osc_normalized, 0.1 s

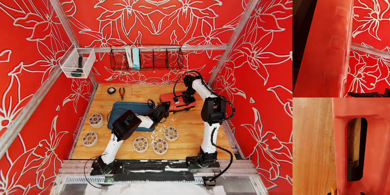R 398 -281 108, -1 -1 -100, 99 15 -1, 29. L 394 -146 89, 74 -62 -27, 31 -4 95, 69. Camera -143 45 865, 64 -2 -77, -5 -100 -2

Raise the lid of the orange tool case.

[-0.003, 0.006, 0.017, 0.013, -0.105, 0.003, 0.03, 0.000, 0.000, 0.000, 0.000, 0.000, 0.000, -0.54]
